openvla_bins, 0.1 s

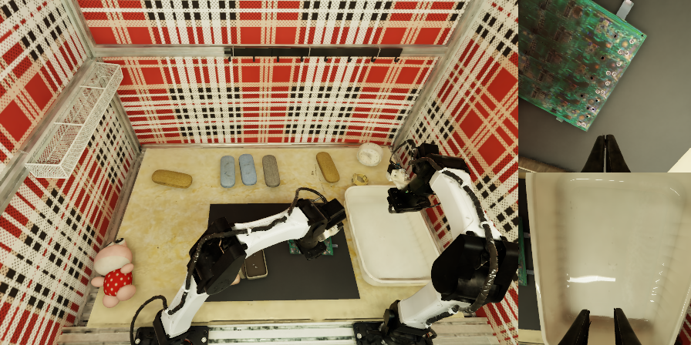R 420 113 848, -3 51 86, 99 -8 9, 20. L 150 237 862, 11 53 84, 46 72 -52, 3. Camera 895, 1 -64 -77

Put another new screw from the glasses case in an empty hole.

128 128 128 128 128 128 55 128 127 129 121 126 138 0
